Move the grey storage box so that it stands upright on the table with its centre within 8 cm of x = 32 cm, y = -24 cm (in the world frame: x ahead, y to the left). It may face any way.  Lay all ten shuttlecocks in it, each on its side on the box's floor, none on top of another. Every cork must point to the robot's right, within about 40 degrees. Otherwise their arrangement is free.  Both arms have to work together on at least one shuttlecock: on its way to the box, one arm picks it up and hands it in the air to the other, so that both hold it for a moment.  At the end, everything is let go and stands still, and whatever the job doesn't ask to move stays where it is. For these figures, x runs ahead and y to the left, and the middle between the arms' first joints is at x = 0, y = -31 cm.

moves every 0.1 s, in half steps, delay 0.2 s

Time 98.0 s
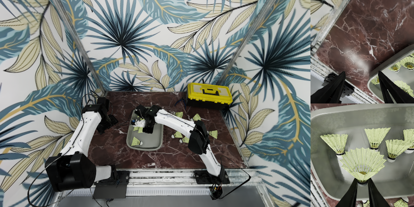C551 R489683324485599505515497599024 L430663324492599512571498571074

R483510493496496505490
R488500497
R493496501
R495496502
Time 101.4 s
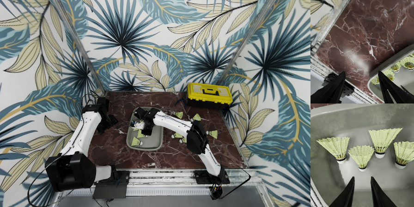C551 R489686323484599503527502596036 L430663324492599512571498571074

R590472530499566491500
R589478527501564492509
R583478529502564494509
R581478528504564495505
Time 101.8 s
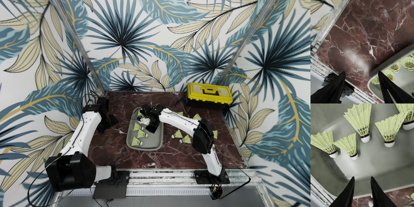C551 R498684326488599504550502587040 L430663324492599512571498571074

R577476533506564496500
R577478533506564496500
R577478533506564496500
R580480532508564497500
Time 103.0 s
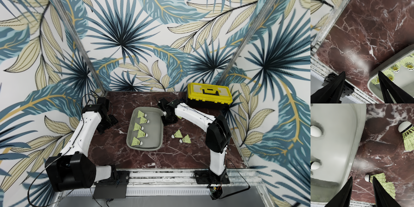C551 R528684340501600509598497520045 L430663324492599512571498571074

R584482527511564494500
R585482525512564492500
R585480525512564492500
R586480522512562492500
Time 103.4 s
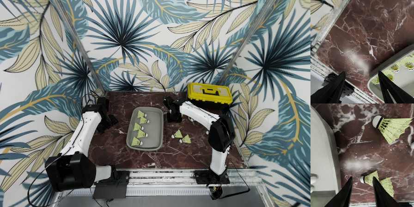C551 R537684345506599510600495491045 L430663324492599512571498571074

R587482520510562491500
R590482519511562489500
R590482519511564489500
R588482518511562489500
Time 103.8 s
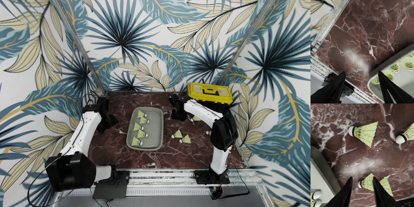C551 R547684351510599511593495464045 L430663324492599512571498571074

R589482516511562489500
R589484516512562488500
R589486516512562488500
R589490516512562488500
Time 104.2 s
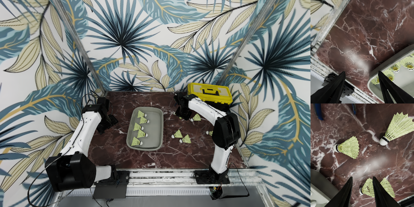C551 R559683356515598511577495437045 L430663324492599512571498571074

R586492517512562488500
R567492511510548487500
R561498511507542488500
R557502509505538487500
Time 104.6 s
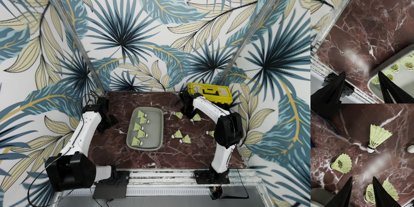C551 R569683359519598511559498419045 L430663324492599512571498571074

R555506508505538487500
R552504505505532487500
R550502506505530487500
R543502505505526489500
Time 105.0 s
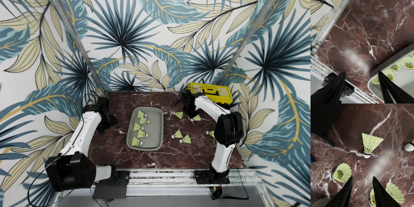C551 R573684361521597510548498412045 L430663324492599512571498571074

R543506505503524488500
R542504505503524488500
R541504506505524487500
R539502506505522487500
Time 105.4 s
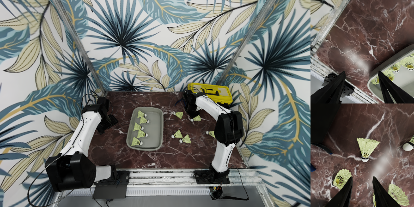C551 R576685362523597508539499408045 L430663324492599512571498571074

R535500504505518489500
R532498501503514488500
R529498499502510490500
R527496498500508489500
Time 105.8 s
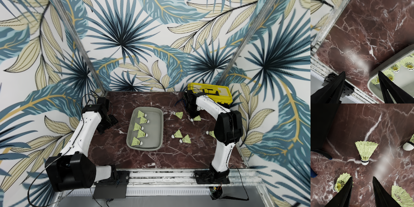C551 R578686363524597509534500406045 L430663324492599512571498571074

R527496498500508489500
R527498498500508489500
R528498497500508489500
R528498497500508489500
R528498497500508489500
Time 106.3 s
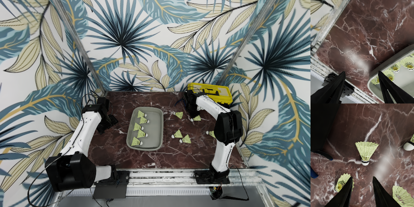C551 R578686363524597509534500406045 L430663324492599512571498571074

R528498497500508489500
R526498496500508489500
R524498495500506489500
R516500494499504493500
R511500494498502495500
R509500493
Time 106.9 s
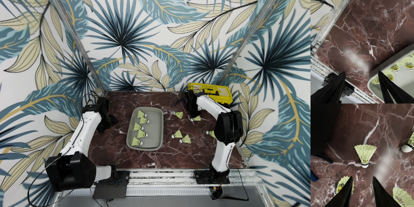C551 R580685364526596509532501405045 L430663324492599512571498571074

R509500493
R509500493
R509500493
R508500492
R508502492
R505502493
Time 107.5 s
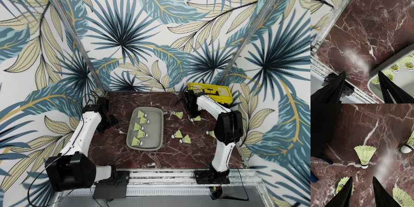C551 R581685364528596509531500405045 L430663324492599512571498571074

R502502494
R502502494
R501502494
R501502494
R504532495
R506562496498502499500
R506560496
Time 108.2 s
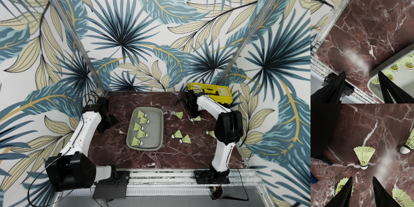C551 R582687363528596509531499405045 L430663324492599512571498571074

R506562502
R504556510
R506554511
R507552509
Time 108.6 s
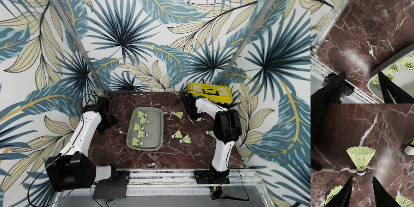C551 R583695362529596507530498405045 L430663324492599512571498571074

R507540509
R505530509
R504524506
R503522503
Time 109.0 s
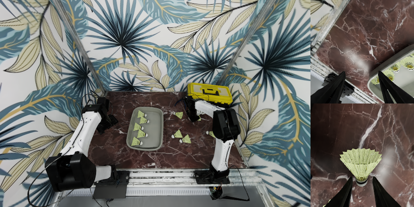C551 R585701363529595507528499404045 L430663324492599512571498571074

R502522501
R502522501
R501518498498496499467
R501514498498496499467
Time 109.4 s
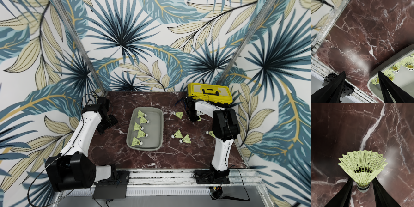C551 R585703364529595508528500404045 L430663324492599512571498571074

R501510498498496499482
R499510497498496499486
R500510496498496499486
R499510497498496499486
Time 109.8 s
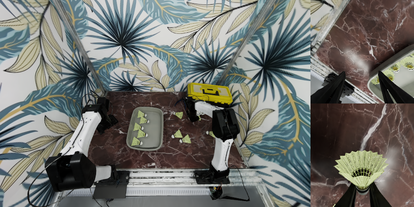C551 R585704364529595508528500404027 L430663324492599512571498571074

R500482496
R500454496
R500428496497488501490
R497404501499480502490
R497398501499466502490
R496398498499454502490
R484410496497446501490
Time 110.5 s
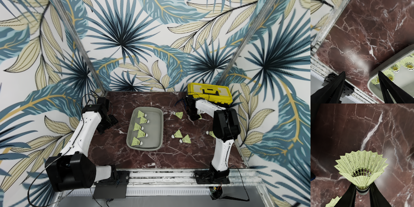C551 R585694364529595509536498407027 L430663324492599512571498571074

R473420497495440502490
R456432501497438503490
R440440503497436503490
R426450501498436506490
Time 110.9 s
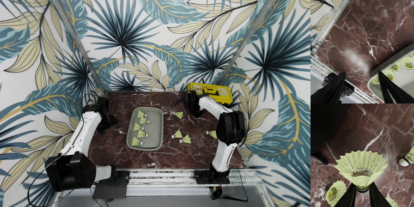C551 R584686364528595512554494416026 L430663324492599512571498571074

R420456503499436506490
R421462506500436504490
R421466506502438505490
R420466509504438506490
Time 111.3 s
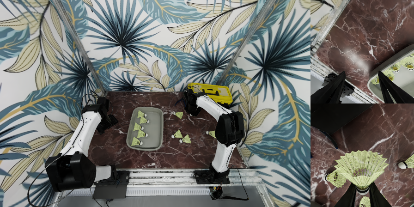C551 R573683364524596516578490438026 L430663324492599512571498571074

R418470509504438506490
R417472510505436504490
R416474514505436504490
R415478516507436505490
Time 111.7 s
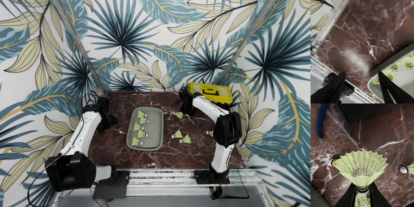C551 R563682363521596520592488462026 L430663324492599512571498571074

R414482518507438505490
R415488516506438502490
R413492515506436502490
R410494516506436502490
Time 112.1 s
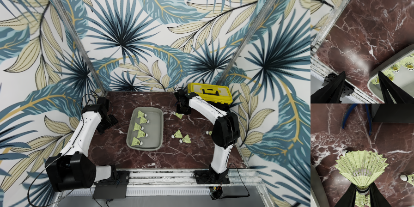C551 R553680363516595525598487488026 L430663324492599512571498571074

R411496514504436502490
R410494516506436502490
R409492515506436502490
R409492514508436501490
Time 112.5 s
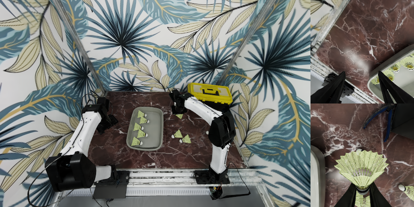C551 R544680364511595528598485513026 L430663324492599512571498571074

R408492513508436501490
R408492513508436501490
R407492515508436501490
R407492515508436501490
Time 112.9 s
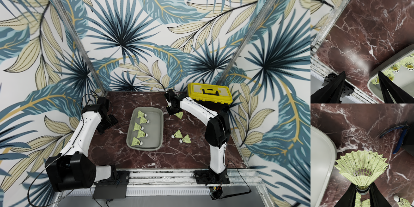C551 R533680364505594532589481542026 L430663324492599512571498571074

R407494510510436502490
R407494508511436500490
R405496508511436500490
R404498511511436500490
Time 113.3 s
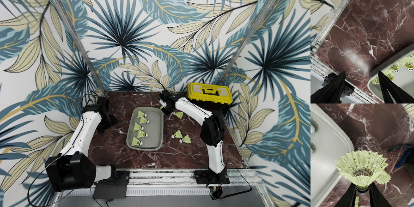C551 R525681365500594535576477561026 L430663324492599512571498571074

R407498510513436501490
R425498507509450504490
R432498506509454504490
R434496507508458506490
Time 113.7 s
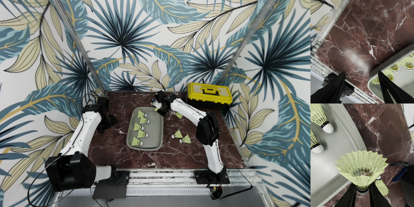C551 R515683366495593537555471579026 L430663324492599512571498571074

R432498506510460507490
R436498503508466508490
R441498501508468508490
R445498502507472509490
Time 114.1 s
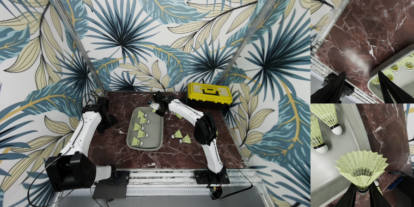C551 R511684366492592538543468585026 L430663324492599512571498571074

R448496504507472509490
R446498503507472509490
R445500502505472509490
R447498501505476509490
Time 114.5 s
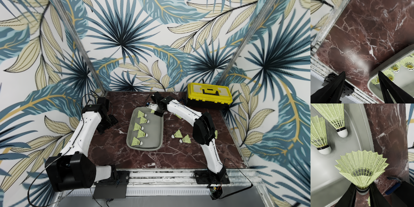C551 R509685367490592539536467587026 L430663324492599512571498571074

R452492501504480510490
R459490500504484510490
R461488499503488512490
R463488500503488512490
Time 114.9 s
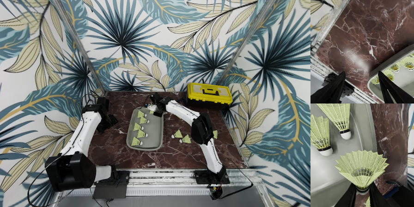C551 R507687367489592539530466589026 L430663324492599512571498571074

R463490500503488512490
R464490498503490512490
R464490498502490512490
R465490496502490512490
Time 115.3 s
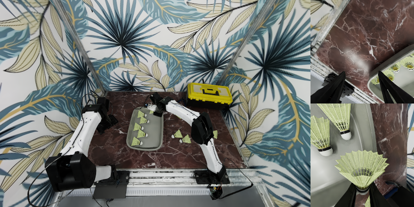C551 R507686367488591539530466589026 L430663324492599512571498571074

R467492497502490512490
R467492497502490512490
R467492497502490512490
R467492497502490512490
R465490496502490512490
R469492496502492510490
R477494497501494507490
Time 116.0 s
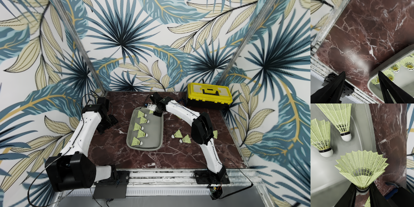C551 R505686367486591539529466589026 L430663324492599512571498571074

R486494498500496504490
R489496500
R491496501
R491496501
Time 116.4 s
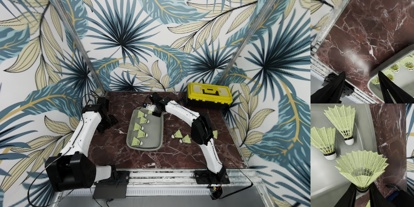C551 R504686367484591539528466590026 L430663324492599512571498571074

R491496501
R491496501
R493496501
R494498499
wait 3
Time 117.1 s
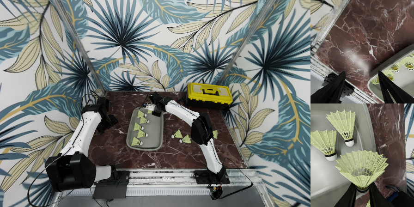C551 R503685367483590539528466590026 L430663324492599512571498571074

R496530498492498503490
R496558498485498504490
R496574500482500506490
R502578501482502506490
R503558503490502504490
R507542505496504505490
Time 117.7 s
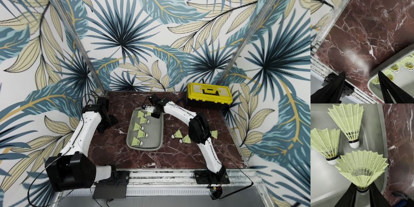C551 R501695365481593532526474593026 L430663324492599512571498571074

R509532504
R510532502
R510526502
R510524502
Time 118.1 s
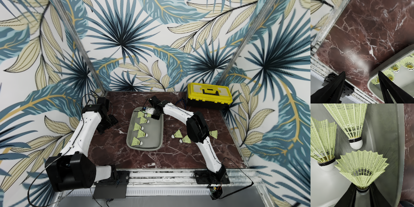C551 R500699366479593531527475593026 L430663324492599512571498571074

R513522501496504500514
R515520500496504498511
R513518499496504498508
R513516499
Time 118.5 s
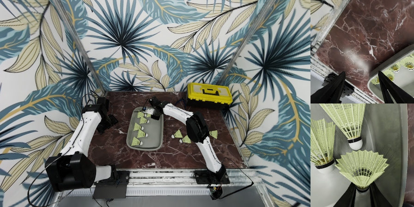C551 R500700366478592531527475593037 L430663324492599512571498571074

R515516500496504498500
R515516500494504498500
R516488498494504498500
R516458498494504498500
R515430500494512499500
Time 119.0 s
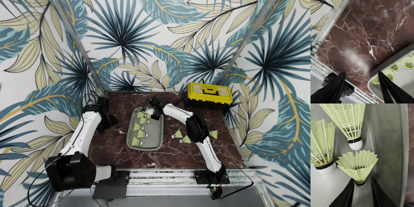C551 R500700366479593531527475593037 L430663324492599512571498571074

R516414498493522501500
R530422491488538502500
R548438484482550501500
R566454478480558500500
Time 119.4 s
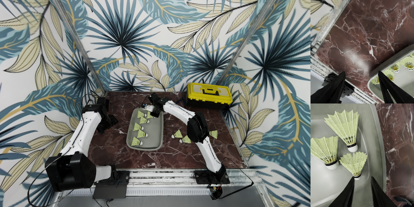C551 R498688367477592532533476591037 L430663324492599512571498571074

R577456477482562501500
R584452477486564503500
R590448478490566504500
R589452479491566505509
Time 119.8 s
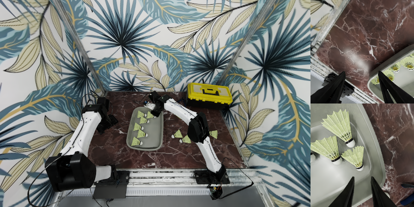C551 R504686363484595527554485583037 L430663324492599512571498571074

R587462479491566505509
R586472478491566505505
R586478478491566505500
R587476479494566504500
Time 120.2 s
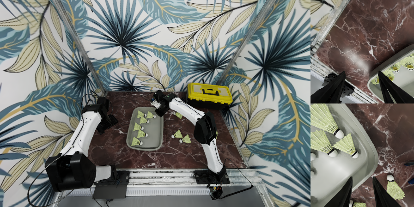C551 R514683361490596525575491565045 L430663324492599512571498571074

R587474480496566505500
R585472480498566506500
R585472480498566506500
R583474479498566504500
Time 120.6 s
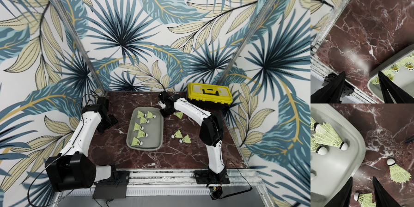C551 R524683358495597522591496542045 L430663324492599512571498571074

R582476481498566504500
R586478478499566502500
R586480476497566501500
R587480474498566499500
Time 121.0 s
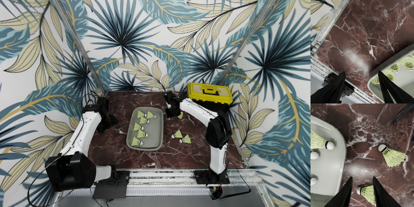C551 R533682356498598520599499514045 L430663324492599512571498571074

R587480474498566499500
R589482470498566499500
R590482469498566499500
R588482468499566497500
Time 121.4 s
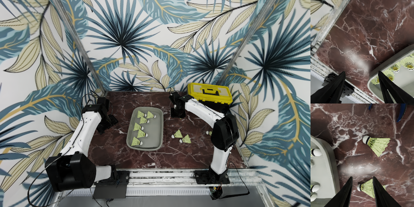C551 R545681354502599517598501482045 L430663324492599512571498571074

R588482468499566497500
R587484465497566497500
R589486464497566497500
R589486464498566495500
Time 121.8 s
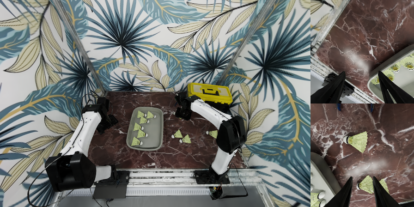C551 R555680351505599514589502454045 L430663324492599512571498571074

R588488462498564495500
R588486462499564493500
R588488462499564493500
R587488459497564492500
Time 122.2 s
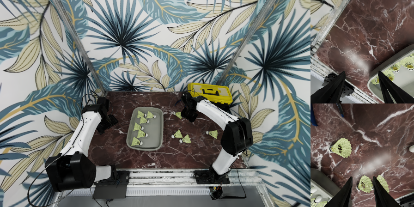C551 R564680350507599511574502433045 L430663324492599512571498571074

R587488459497564492500
R586488456497564492500
R587488454498564490500
R586490452498564490500
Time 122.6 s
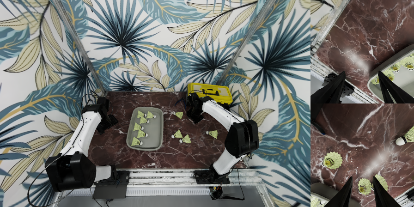C551 R575680348510599508551502414045 L430663324492599512571498571074

R586490452496562490500
R586494452496562490500
R584496451496562490500
R582500450494562489500
